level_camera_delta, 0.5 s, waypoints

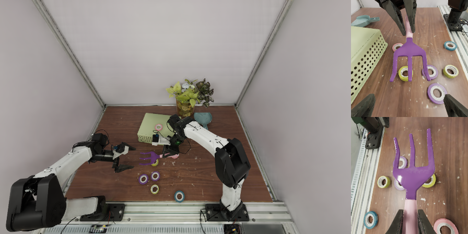R -71 664 300, -58 75 -30, -9 31 95, 19. L -241 661 279, 88 46 10, 9 3 -100, 94. Camera 796, -1 76 65, 100 1 0

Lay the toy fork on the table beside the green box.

R503501493497500499481 L504495495498500497501
